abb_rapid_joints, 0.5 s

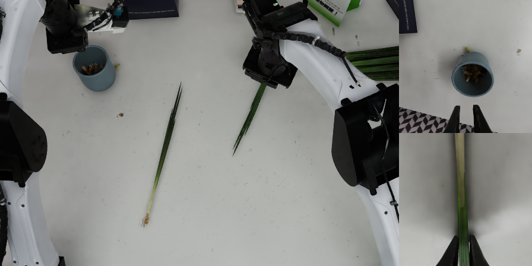R joints 26 144 126 -64 0 49, 462 -79 15, 10 5 -99, -39 -92 -9, 9. L joints -2 130 131 -82 0 78, 471 296 142, 14 0 -99, -97 -19 -14, 18. Camera 12 -1 876, 35 7 -93, 4 -100 -6
T_ROB_R: MoveAbsJ [25.5,143.7,125.6,-64.4,0.0,49.3], vmax, fine, tool0;
T_ROB_R: g_MoveTo 9.5;
T_ROB_L: MoveAbsJ [-1.7,130.1,130.6,-81.6,-0.3,77.6], vmax, fine, tool0;
T_ROB_L: g_MoveTo 17.5;

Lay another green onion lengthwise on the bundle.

T_ROB_R: MoveAbsJ [25.5,134.1,119.2,-62.1,-1.1,41.3], vmax, fine, tool0;
T_ROB_R: g_MoveTo 6.8;
T_ROB_L: MoveAbsJ [-1.8,129.0,129.1,-80.6,1.2,77.3], vmax, fine, tool0;
T_ROB_L: g_MoveTo 18.2;
